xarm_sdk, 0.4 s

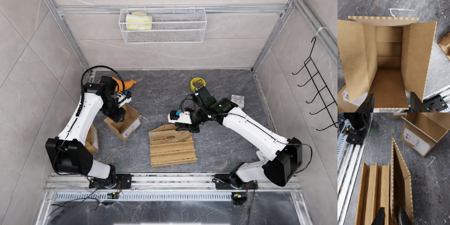R 193 -22 219, -4 69 -72, 99 11 5, 20. L 266 264 179, 9 -8 -99, -57 -82 2, 46. Camera -150 13 922, 51 1 -86, 0 -100 -1
right.set_servo_cartesian([193.5, -21.6, 219.1, 175.8, -43.9, 99.1])
right.set_gripper_position(179)
left.set_servo_cartesian([265.6, 263.8, 179.2, 179.0, -6.9, -34.9])
left.set_gripper_position(411)

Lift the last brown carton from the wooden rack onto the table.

right.set_servo_cartesian([193.7, -21.4, 220.0, 175.6, -44.0, 99.3])
right.set_gripper_position(165)
left.set_servo_cartesian([267.8, 263.6, 190.1, 179.7, -8.9, -34.9])
left.set_gripper_position(402)
